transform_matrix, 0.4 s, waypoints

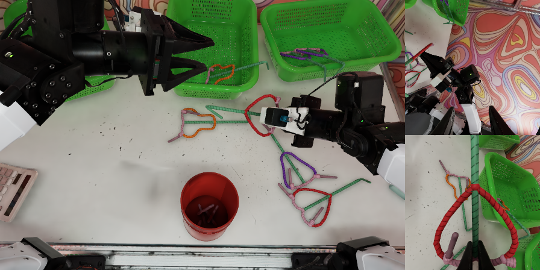R 305 -160 150, 50 64 -58, 83 -15 54, 7. L 288 3 359, 26 -92 -28, 29 -21 94, 38. Camera -16 15 690, 45 -3 -89, -1 -100 3
right matrix: -0.265 0.827 0.496 0.305 0.751 -0.146 0.644 -0.160 0.604 0.543 -0.583 0.150; gripper: 0.007
left matrix: 0.923 0.286 0.256 0.288 0.321 -0.206 -0.924 0.003 -0.211 0.936 -0.282 0.359; gripper: 0.038

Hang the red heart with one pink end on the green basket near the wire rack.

right matrix: -0.491 0.598 0.633 0.287 0.590 -0.306 0.747 -0.170 0.641 0.741 -0.203 0.212; gripper: 0.004
left matrix: 0.872 0.488 -0.031 0.265 0.137 -0.305 -0.942 -0.010 -0.470 0.818 -0.333 0.317
